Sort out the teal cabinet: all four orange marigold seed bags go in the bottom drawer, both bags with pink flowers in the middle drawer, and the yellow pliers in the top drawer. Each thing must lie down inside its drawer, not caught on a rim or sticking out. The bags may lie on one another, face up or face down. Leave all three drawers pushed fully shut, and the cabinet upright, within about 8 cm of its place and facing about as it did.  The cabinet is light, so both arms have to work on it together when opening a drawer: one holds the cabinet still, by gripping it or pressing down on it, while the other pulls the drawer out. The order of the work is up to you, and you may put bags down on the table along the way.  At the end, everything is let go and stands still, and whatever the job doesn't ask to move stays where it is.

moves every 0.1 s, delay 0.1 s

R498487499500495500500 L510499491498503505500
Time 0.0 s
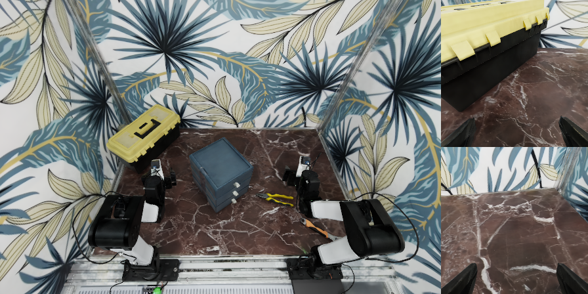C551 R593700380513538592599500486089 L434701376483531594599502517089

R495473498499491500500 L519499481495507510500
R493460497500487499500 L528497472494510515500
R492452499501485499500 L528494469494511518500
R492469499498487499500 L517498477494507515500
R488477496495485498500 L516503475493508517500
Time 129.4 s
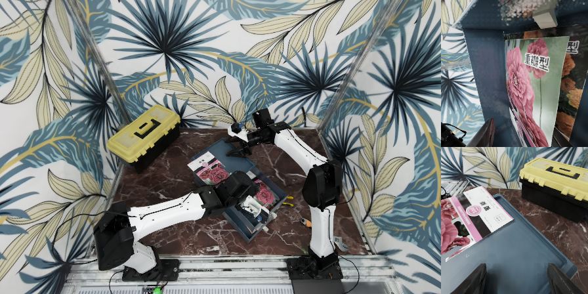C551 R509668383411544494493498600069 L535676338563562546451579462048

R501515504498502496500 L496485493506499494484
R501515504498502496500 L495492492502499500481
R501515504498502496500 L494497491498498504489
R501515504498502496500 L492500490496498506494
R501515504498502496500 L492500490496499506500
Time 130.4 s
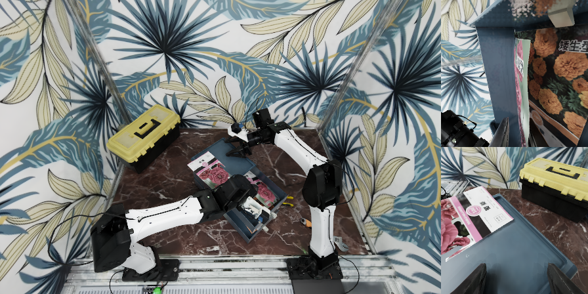C551 R509668383411544494493498600069 L536673338565555552456583467017

R501515504498502496500 L493501493497499503500
R501515504498502496500 L493500495498499502500
R501515504498502496500 L495498497
R501515504498502496500 L497497499
R501515504498502496500 L499498500
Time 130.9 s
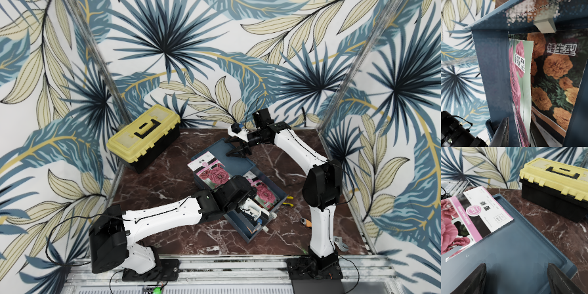C551 R509668383411544494493498600069 L534673336563558551454581464017

R501515504498502496500
R501515504498502496500
R501515504498502496500
R501515504498502496500 L504499502500499499500
R501515504498502496500 L508500504500497500500
R501515504498502496500 L507500504500497500483
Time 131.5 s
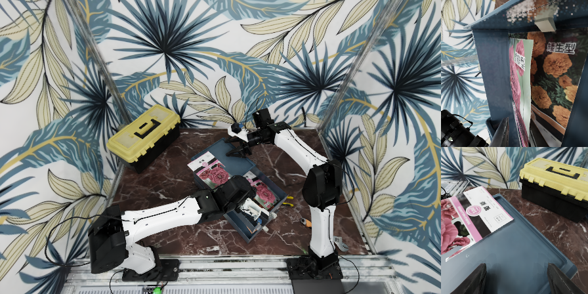C551 R509668383411544494493498600069 L534673336563558551455581464017

R501515504498502496500 L506504503500498501483
R501515503498502496500 L504507503
R501515504498502496500 L504504504
R501515504498502496500 L504504504
R501515503498502496500 L504504504
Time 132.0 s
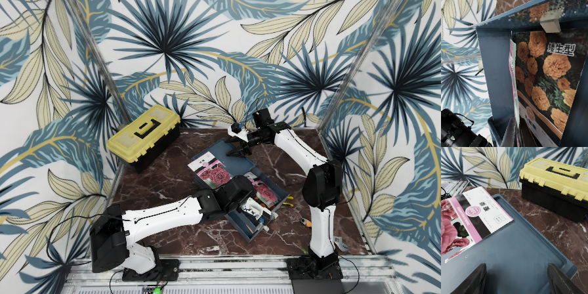C551 R509668383411544494493498600069 L535672336562559552455581462001

R501515504498502496500 L503501500499499498500
R501515504498502496500 L502499495497498496500
R501515503498502496500 L501495491495497493500
R501515504498502496500 L499493488494496491500
R501515504498502496500 L497490487493494489500
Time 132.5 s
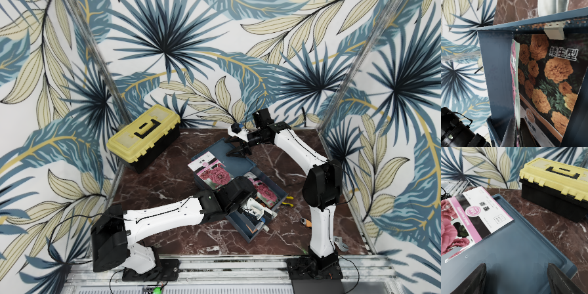C551 R509668383411544494493498600069 L535672336562558553458581460001

R501515504498502496500 L495488487493492488500
R501515504498502496500 L493488489494490487500
R501515504498502496500 L493487490495491486500
R501515504498502496500 L492487491495491485500
R501515504498502496500 L493487492496491485500
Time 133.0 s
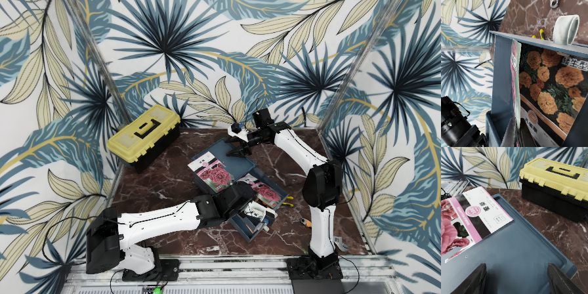C551 R509668383411544494493498600069 L535669332563554555472582451001

R501515504498502496500 L493487492496491485500
R501515504498502496500 L493488493497491485500
R501515504498502496500 L492487493497491484500
R501515504498502496500 L491486493498491484500
R501515504498502496500 L490481491500493484500
